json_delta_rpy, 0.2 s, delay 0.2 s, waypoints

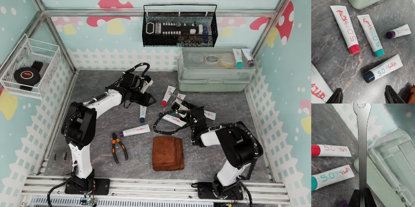R 406 -154 125, 94 24 -24, 34 -57 75, 8. L 425 30 122, 30 -64 -71, -60 -70 39, 49. Camera -167 -17 970, 56 2 -83, 3 -100 0

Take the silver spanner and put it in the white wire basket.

{"right": {"position": {"x": 0.0, "y": -0.5, "z": -0.1}, "rotation": {"roll": 0.2, "pitch": 0.3, "yaw": -0.2}, "grip": 0.00}, "left": {"position": {"x": -1.4, "y": -18.5, "z": 38.5}, "rotation": {"roll": -9.8, "pitch": -8.6, "yaw": -12.8}, "grip": 0.53}}
